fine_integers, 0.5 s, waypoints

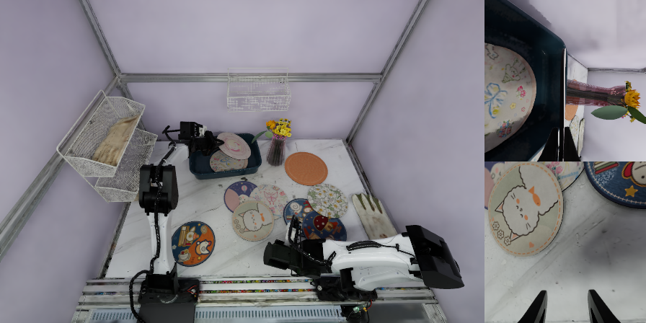R 117 -78 76, 48 17 -86, -26 -91 -33, 39. L 571 142 163, 47 -76 -44, 9 -45 89, 3. Camera -131 58 877, 64 -1 -77, -2 -100 0
11663,-7848,7591,-27564,4835,-6745,3943,57089,14192,16289,20155,4020,4490,253

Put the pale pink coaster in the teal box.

11659,-7864,7585,-27583,4833,-6748,3840,57791,14619,9303,20305,4411,4751,1528
